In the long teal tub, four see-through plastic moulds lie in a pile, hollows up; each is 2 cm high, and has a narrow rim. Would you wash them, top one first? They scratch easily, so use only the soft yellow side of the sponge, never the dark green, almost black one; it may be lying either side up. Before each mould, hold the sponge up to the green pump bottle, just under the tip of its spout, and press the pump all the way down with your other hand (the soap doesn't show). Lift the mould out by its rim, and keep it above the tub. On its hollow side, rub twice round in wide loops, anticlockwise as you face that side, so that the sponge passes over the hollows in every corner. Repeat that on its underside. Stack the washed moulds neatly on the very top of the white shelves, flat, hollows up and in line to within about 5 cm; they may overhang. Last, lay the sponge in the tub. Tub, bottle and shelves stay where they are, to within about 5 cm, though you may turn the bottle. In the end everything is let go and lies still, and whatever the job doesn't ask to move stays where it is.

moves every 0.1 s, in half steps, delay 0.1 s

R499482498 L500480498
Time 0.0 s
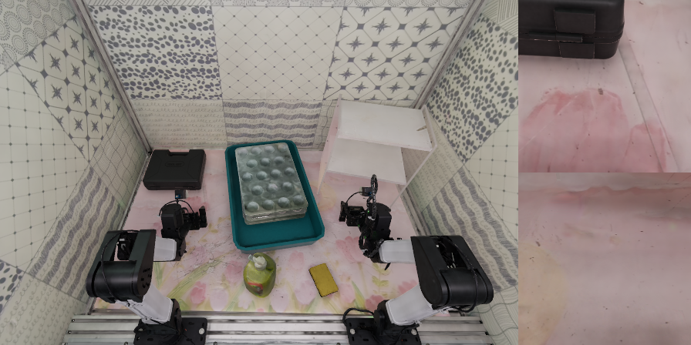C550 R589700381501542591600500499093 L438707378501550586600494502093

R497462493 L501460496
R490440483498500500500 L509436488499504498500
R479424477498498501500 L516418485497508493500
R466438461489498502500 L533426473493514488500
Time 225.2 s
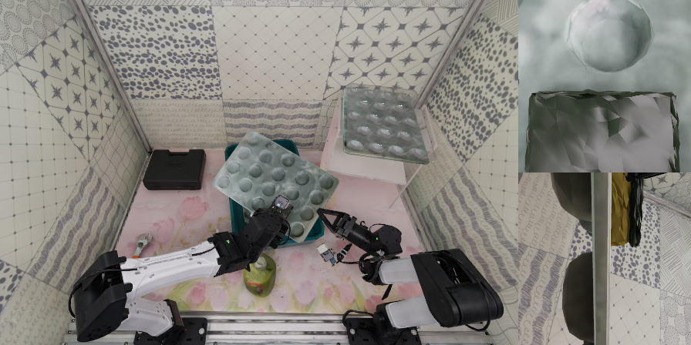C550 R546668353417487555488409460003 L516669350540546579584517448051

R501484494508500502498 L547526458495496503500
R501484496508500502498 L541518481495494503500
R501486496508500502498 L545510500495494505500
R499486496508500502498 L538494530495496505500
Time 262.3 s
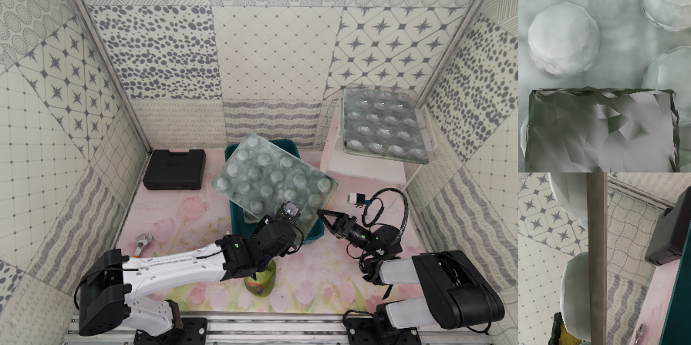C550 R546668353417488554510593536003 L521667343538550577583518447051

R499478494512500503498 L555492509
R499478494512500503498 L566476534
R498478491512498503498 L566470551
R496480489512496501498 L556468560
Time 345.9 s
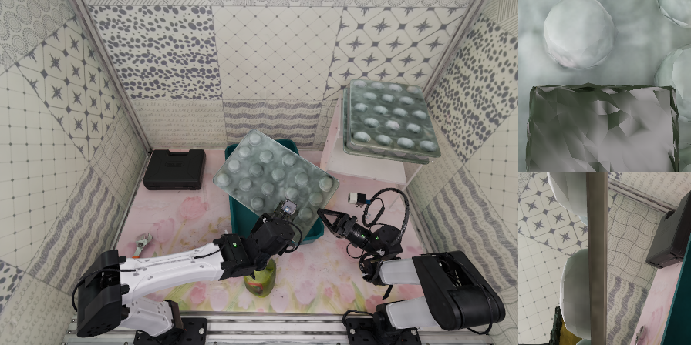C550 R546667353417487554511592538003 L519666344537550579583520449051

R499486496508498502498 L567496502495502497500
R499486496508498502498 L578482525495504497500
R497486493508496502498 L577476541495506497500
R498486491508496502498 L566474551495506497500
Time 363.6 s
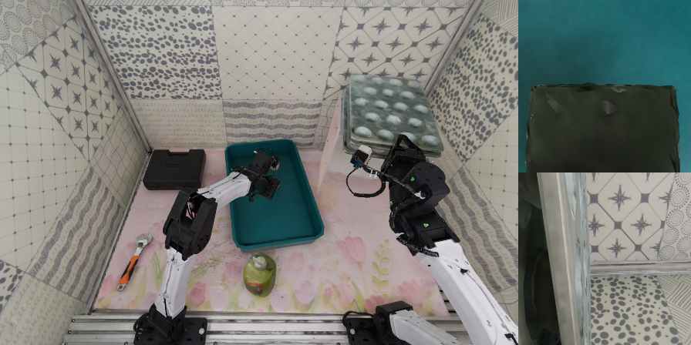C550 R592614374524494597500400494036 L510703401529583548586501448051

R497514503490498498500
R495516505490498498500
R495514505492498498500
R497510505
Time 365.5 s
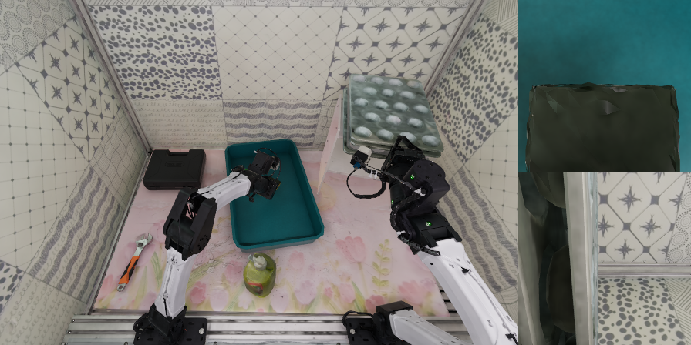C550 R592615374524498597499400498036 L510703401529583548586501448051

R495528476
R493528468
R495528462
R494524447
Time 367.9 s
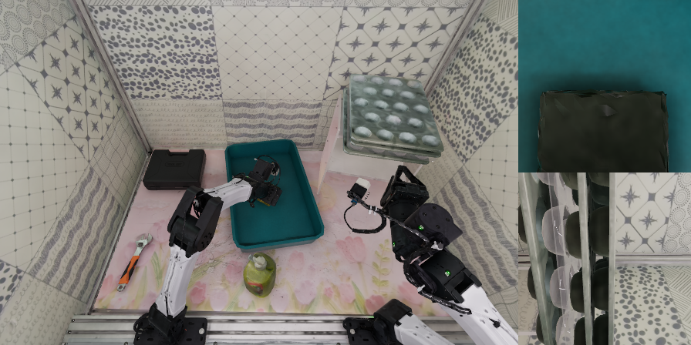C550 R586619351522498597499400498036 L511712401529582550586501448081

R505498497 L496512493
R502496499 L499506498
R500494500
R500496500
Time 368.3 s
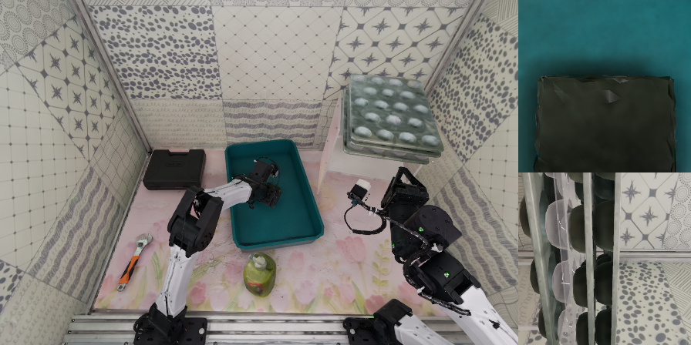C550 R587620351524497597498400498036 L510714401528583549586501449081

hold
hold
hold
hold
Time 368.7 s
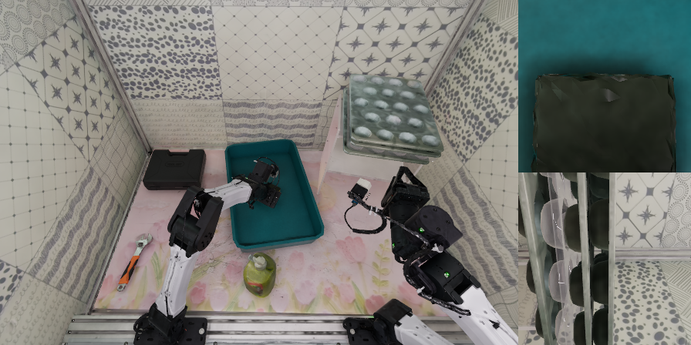C550 R587619351524497597499400497036 L510714400529583548586500448081

L499474498
L497450495
L494414490
L493376488
L485344476507500497500
L478330464509500496500
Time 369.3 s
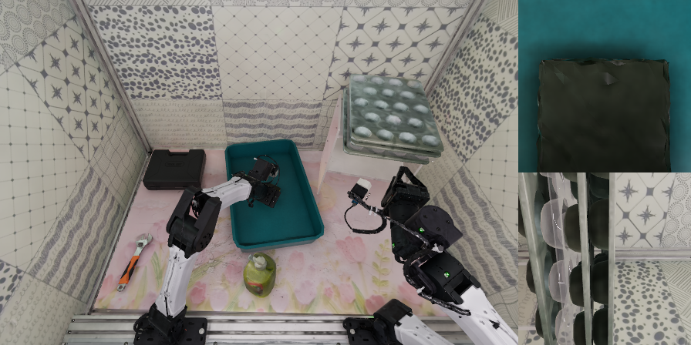C550 R587619351524497597499400497036 L509709399527585545586500448081

L466344443507500497500
L457364428
L448392414
L443412402
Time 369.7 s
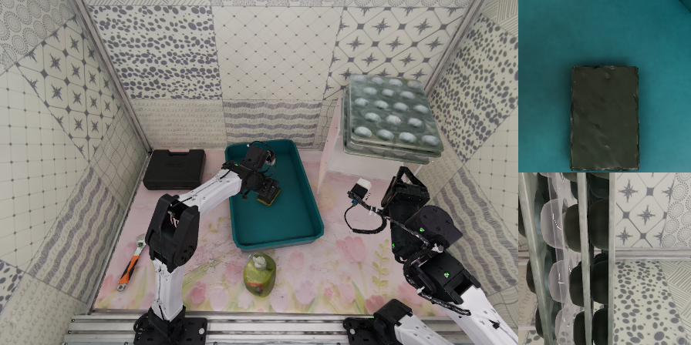C550 R587619351524497597499400497036 L505686393530581550586500448081

L441418400
L441416400
L457438428
L474464455
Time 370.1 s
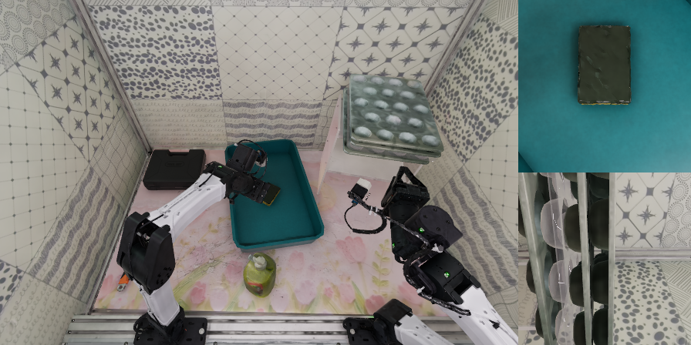C550 R587619351524497597499400497036 L498674380530582549585500448081

L488490474
L490502481
L492500484
L493498486
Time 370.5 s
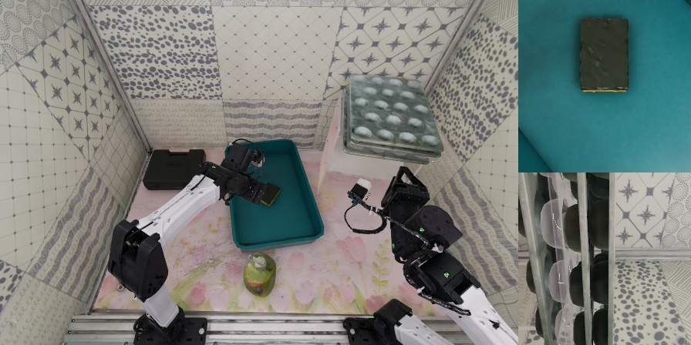C550 R587619351524497597499400497036 L496671377530582549585500448081

L495494488
L496490493
L497488495
L497488497
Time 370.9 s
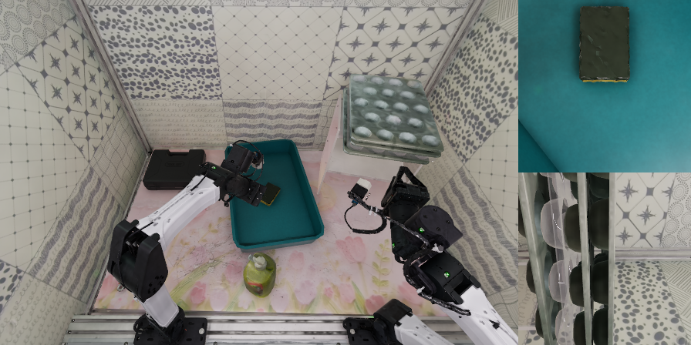C550 R587619351524497597499400497036 L495672376529583547585500448081

L498492500
hold
hold
hold
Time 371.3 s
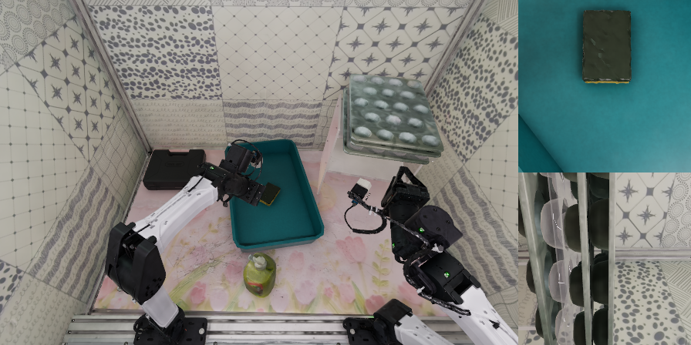C550 R587619351524497597499400497036 L494671375529583548586501448081

hold
hold
hold
hold
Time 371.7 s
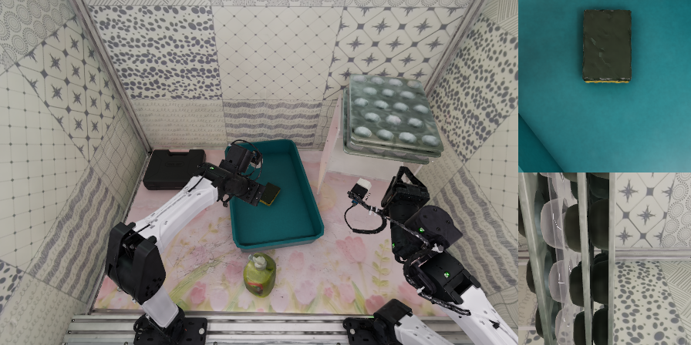C550 R587619351524497597499400497036 L494671375529583548586501448081

hold
hold
hold
hold
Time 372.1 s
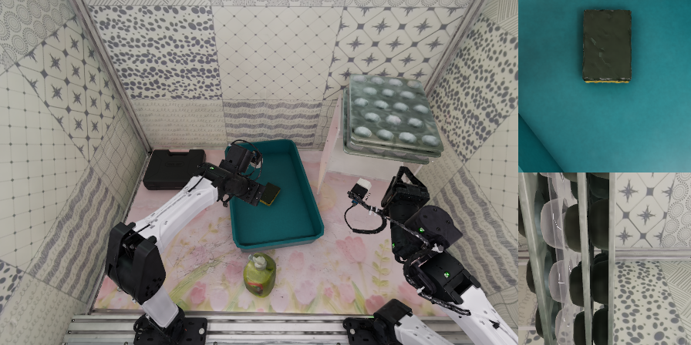C550 R587619351524497597499400497036 L494671375529583548586501448081

hold
hold
hold
hold
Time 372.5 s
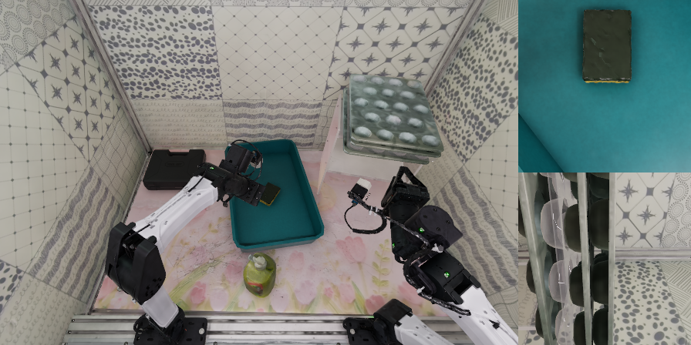C550 R587619351524497597499400497036 L494671375529583548586501448081

done
